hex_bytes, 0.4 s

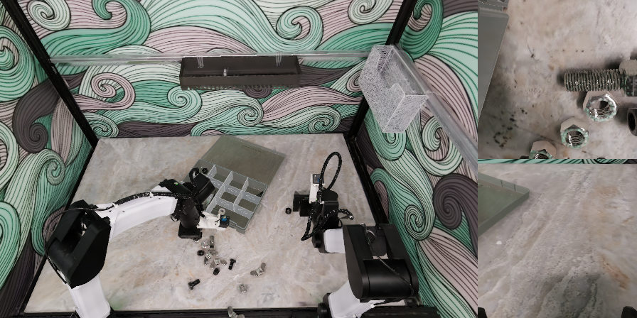R 233 805 522, 0 44 90, 100 -1 0, 93. L -150 831 401, 6 99 8, -3 9 -100, 47. Camera 881, -1 76 65, 100 2 0

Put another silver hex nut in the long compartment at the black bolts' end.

8008008008008008000007D58398CD77779F7E77C2
